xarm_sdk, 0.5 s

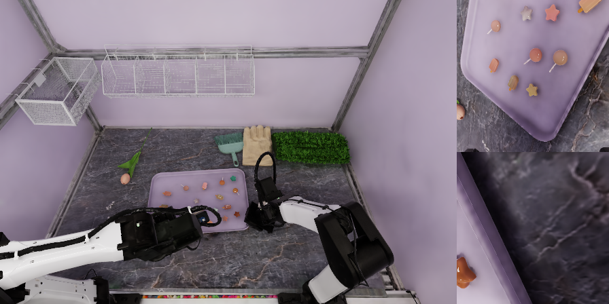R 256 -132 14, 15 42 -89, -32 -84 -45, 4. L 182 105 169, 61 4 -79, -73 -37 -57, 70. Camera -114 -61 857, 64 0 -77, 0 -100 -1
right.set_servo_cartesian([255.6, -131.7, 14.2, -153.3, 0.5, -20.5])
right.set_gripper_position(39)
left.set_servo_cartesian([182.1, 105.5, 168.6, -144.1, -11.4, -71.0])
left.set_gripper_position(655)

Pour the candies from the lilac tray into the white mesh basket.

right.set_servo_cartesian([259.7, -130.5, 54.9, -156.9, 5.6, -19.4])
right.set_gripper_position(0)
left.set_servo_cartesian([182.0, 105.8, 168.6, -144.2, -11.3, -70.9])
left.set_gripper_position(658)
